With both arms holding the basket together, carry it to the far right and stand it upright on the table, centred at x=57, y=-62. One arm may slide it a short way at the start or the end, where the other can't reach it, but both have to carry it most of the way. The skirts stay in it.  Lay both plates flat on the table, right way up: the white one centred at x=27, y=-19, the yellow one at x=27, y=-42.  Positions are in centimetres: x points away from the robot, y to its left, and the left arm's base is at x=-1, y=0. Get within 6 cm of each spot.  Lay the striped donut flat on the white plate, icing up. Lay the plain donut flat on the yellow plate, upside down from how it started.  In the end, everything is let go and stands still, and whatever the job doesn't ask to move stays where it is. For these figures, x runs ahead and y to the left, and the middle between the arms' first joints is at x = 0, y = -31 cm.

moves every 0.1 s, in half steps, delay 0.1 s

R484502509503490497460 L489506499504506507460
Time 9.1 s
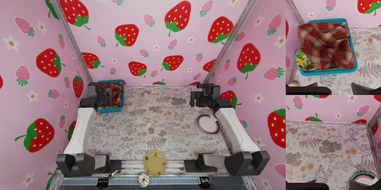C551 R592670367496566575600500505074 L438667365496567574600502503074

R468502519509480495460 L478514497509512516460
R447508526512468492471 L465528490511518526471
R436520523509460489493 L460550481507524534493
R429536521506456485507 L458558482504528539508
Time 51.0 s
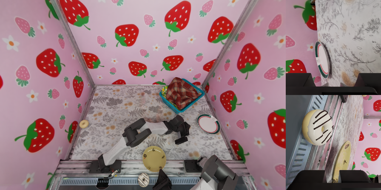C551 R528711273457551574473414544002 L591716345587550499450587500025

R496496499
R498498501
hold
hold
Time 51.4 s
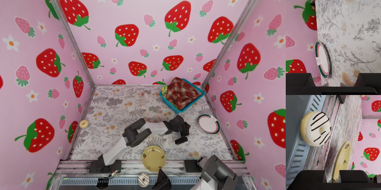C551 R527711273456550574474414543002 L591716345587550499450587500025

hold
hold
L480494504495496504540
L461490509492492507540
L435482513487486513534
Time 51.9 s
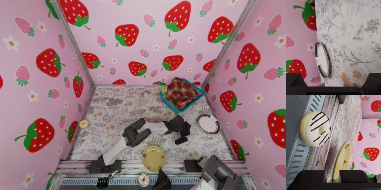C551 R527710273456550574475413543002 L590717345586551498449586499051

L416468515483484514512
L404452523483478512500
L401452531482476510500
L398456529484476509500
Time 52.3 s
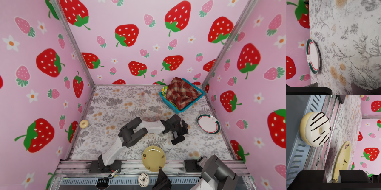C551 R527710273456550574475413543002 L579718345580560498440580489074

L399458525484476508500
L399464520484476508500
L399466519484476509500
L398470517484476509500
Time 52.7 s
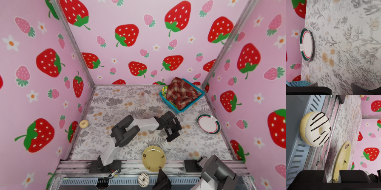C551 R527710273456550574475413543002 L564716348575566502436573475074

L398470517484476509500
R504502520499506498499 L398472517484476508500
R509502539499514498499 L398472517485476507500
R514502563499522498499 L399474512485476507500
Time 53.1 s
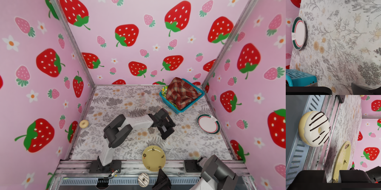C551 R527710274457550575476413544002 L549714350569572503434565461074

R519500576499526498499 L400476510485476507500
R520498580498530501499 L399478508485476507500
R520494580496530501499 L399480508485474507500
R522496579497530503499 L399482506485474507500
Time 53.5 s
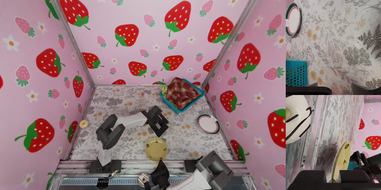C551 R530711287472550582482413546002 L534713352564577505435556449074

R524496580498530501499 L398482504487474506500
R526496580499528498499 L398484504487476506500
R524496580499528498499 L398484502487476506500
R526496580499528498499 L399486501487474506500
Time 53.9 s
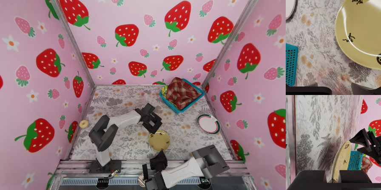C551 R533711299486550585491413549002 L521713353559581506439549438074

R528494579499528498499 L401486499487474506500
R528496579499528498499 L402486496487474506500
R528498579501528497499 L402488496489474506500
R528502577501526497499 L402490496489474506500
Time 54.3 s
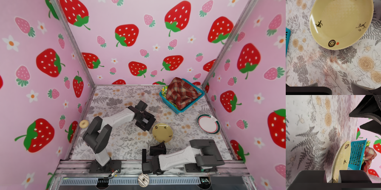C551 R537712315504551586503414551002 L504712354552585507446539426074

R525506576501526497499 L401490495489474506500
R521522569501522496499 L401492493489474506500
R519534563501520496499 L401492493492474507500
R508544537500510494499 L403492492492474507500
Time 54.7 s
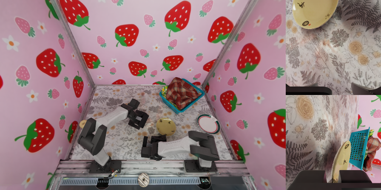C551 R542714327518551584513414549002 L489712354547588507455531416074

R504546518500502494499 L402492490492474507500
R499548503500496494499 L402492490492474507500
R506548500499496492499 L401494488492476509500
R512532498498498488499 L403494488492476509500
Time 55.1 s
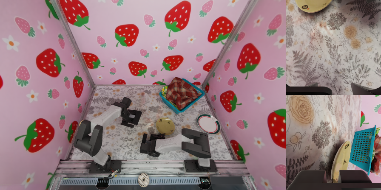C551 R541722331520551584517414548002 L474711354542590507467523408074

R512518498499498490499 L403492488494476508500
R507512496496498495499 L404490489497476509500
R507512496496498495499 L406490489497478509500
R507504496496498495527 L406490489497478509500
